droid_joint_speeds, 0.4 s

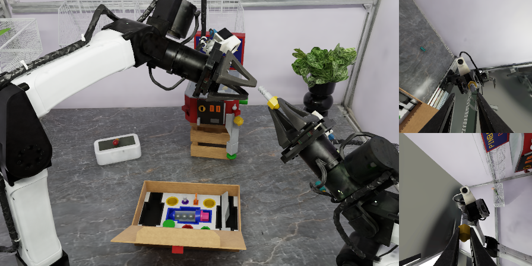R joints 47 21 11 38 6 107, 179 -147 346, 68 56 47, 12 56 -82, 19. L joints -43 96 103 -43 53 -37, 220 -88 365, -20 -91 -36, -44 -24 86, 36. Camera -357 22 678, 81 -3 -58, -4 -100 0

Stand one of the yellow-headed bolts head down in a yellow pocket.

[0.00, 0.00, 0.00, 0.00, 0.00, 0.00, 0.92, 0.00, 0.01, 0.02, -0.03, 0.01, 0.01, 0.61]
